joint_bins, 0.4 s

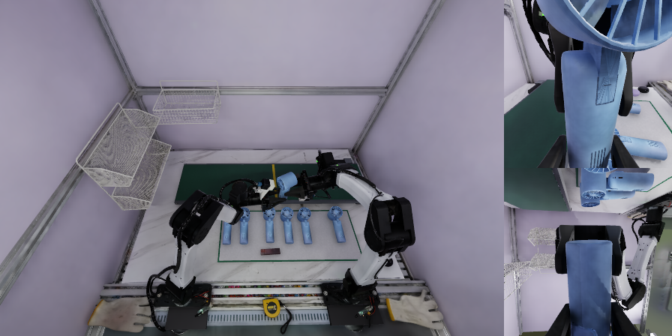R joints 8 102 77 -48 -74 104, 326 -83 214, -8 96 -27, -99 -10 -5, 35. L joints -33 118 53 67 50 -1, 328 -69 167, 10 -99 2, -99 -10 -3, 35. Camera -118 64 894, 63 -1 -78, -1 -100 1

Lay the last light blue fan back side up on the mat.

128 127 127 129 128 129 68 128 127 128 125 128 129 60
